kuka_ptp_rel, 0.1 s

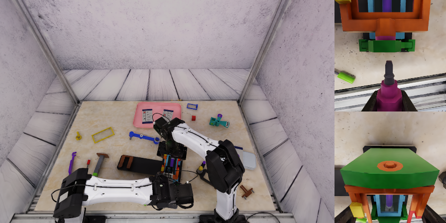R joints 40 106 85 -70 -1 48, 269 -90 100, 0 -1 -100, -17 -99 1, 82. L joints -83 108 85 -63 -15 -74, 86 -62 98, 27 -6 -96, -17 -99 1, 27. Camera -133 -67 892, 66 0 -75, 0 -100 0

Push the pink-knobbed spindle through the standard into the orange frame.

R: GRIP(72.0)
L: PTP_REL {A1 -0.01, A2 0.01, A3 0.13, A4 -0.08, A5 0.00, A6 0.03}
L: GRIP(0.0)
